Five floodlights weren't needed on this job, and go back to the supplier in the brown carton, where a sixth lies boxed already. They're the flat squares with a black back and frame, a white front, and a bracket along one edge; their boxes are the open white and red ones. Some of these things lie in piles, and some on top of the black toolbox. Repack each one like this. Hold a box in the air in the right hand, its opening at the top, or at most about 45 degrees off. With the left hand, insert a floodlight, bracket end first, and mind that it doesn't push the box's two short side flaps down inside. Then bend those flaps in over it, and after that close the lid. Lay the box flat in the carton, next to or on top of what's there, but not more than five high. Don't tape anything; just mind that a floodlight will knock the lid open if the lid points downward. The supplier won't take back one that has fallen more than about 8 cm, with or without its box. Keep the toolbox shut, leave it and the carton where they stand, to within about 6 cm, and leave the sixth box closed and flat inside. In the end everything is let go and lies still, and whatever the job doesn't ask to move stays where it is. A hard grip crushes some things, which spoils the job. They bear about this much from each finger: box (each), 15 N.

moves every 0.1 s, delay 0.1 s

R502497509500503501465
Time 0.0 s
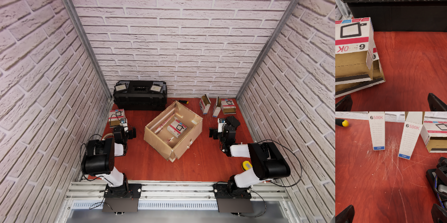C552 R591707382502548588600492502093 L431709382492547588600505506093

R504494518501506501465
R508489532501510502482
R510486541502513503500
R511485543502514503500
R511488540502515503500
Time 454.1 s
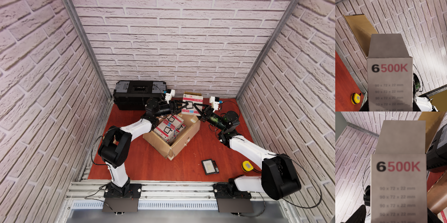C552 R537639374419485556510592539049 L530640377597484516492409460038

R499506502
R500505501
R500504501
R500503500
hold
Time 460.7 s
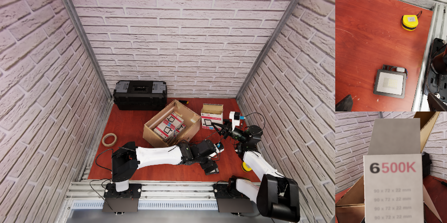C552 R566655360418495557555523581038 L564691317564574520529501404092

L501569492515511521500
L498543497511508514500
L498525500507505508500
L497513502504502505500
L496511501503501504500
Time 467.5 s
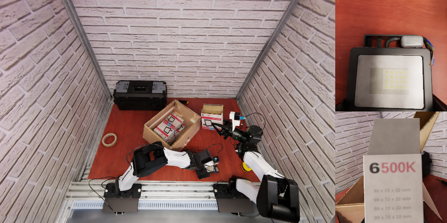C552 R566655360418495557555524580037 L562722319555583511517502401092

L501501498
L501501498
hold
hold
hold
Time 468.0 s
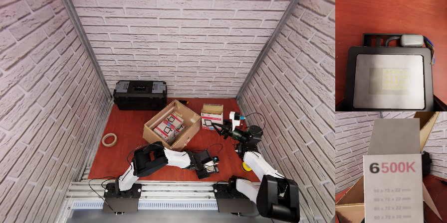C552 R566655360418495557555524580037 L562723318555583510517500402092

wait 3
L501499501501500500460
L501499501501500500460
L500499501501500500460
L500499501501500500460
L500499501501500500460
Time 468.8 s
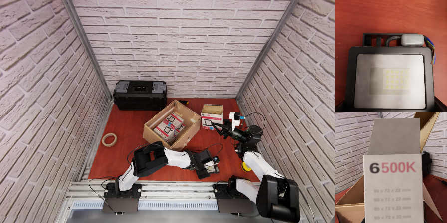C552 R566655360418495557555524580037 L562723318555583510517500402090

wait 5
L500493501
L500488501
L499467496505504500490
L499447491509507500490
L495424484517513500490
L495405478523518498490
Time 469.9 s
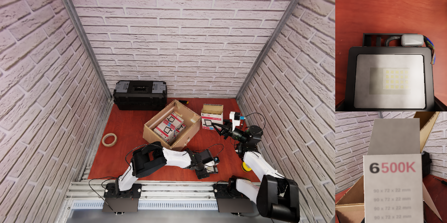C552 R566655360418495557555524580037 L561713315551585513510509401090

L488399475527521498490
L479404477528521500490
R490503492498496501500 L467414481529520503490
R481505484496493502500 L460421484529519504490
R464510465493485503500 L451425489530518506490
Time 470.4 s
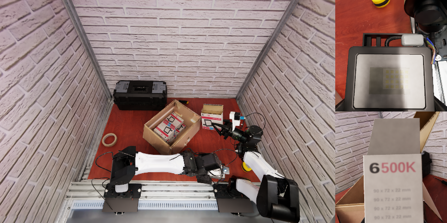C552 R564655359417495556553524581037 L555682305557579522485536408090

R451518449489479503500 L445426494530517507490
R450527437484476503500 L439428503531515509490
R454532434481474502500 L434431511532514511490
R457537434481474500500 L430438521534512516490
R456540435482472498500 L427444529535510519490
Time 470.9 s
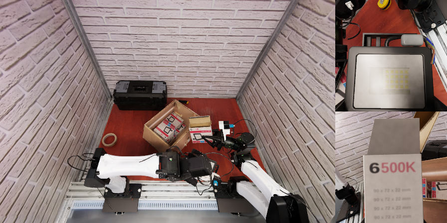C552 R545659335404496526523533591037 L535655304556574537462563432090

R448542449493472494500 L425452536535507523490
R441541465504474491500 L422457541534505526490
R446539483512481492500 L419460541532504529490
R454529495519488495500 L415461541531503531490
R475509501521496501500 L426474532527503530490
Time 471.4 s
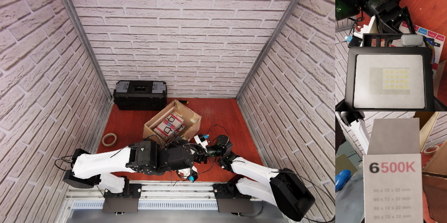C552 R523676319401508488492540591037 L511638317539570560437568462090

R488496503518499503500 L437486524524503528490
R497494501512501503500 L462502514516502520490
R499497500507501502500 L482511508511500513490
R499499499505500501500 L492510505507499507490
R499499498504500501500 L495504504505499503490
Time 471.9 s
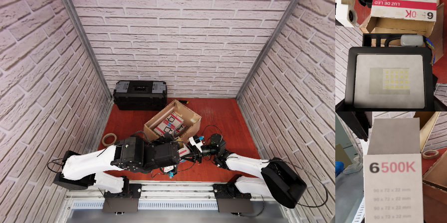C552 R520676320401507488491527596037 L497638321525566571421556475090

R500500498 L496498504504499500490
L497497504504499499490
L497498503503498499490
R501502499 L497498503503498499490
R501502499 L497497503503498499490
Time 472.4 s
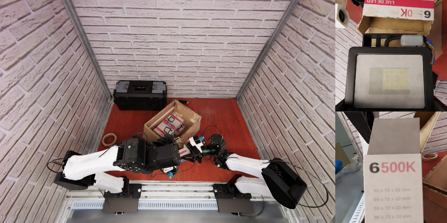C552 R520675320401507489491524597037 L497638322524565572420556476090

R501502499 L497498502
R501502499 L498498501
R500502499 L498498500
R500503499
R500503499
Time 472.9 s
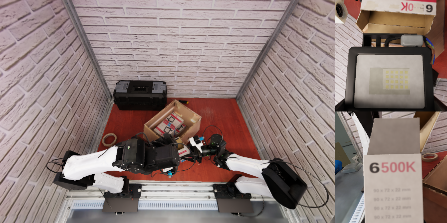C552 R520675320401507489491524597037 L496638323524563574421557477090

R500502499
hold
hold
hold
L501506503498500496490
L501511505498499493490
